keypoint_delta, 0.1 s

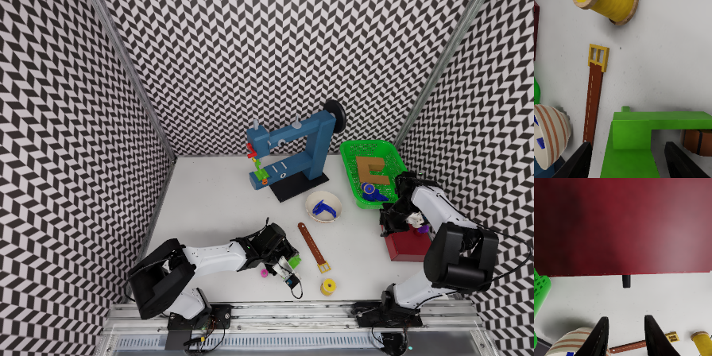R 419 780 389, -7 100 1, -5 0 -100, 36. L 68 824 291, 62 77 15, -64 61 -48, 64. Camera 884, -1 78 63, 100 2 0

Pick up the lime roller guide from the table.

R500500500500500504499500495 L507507500505498502499502497
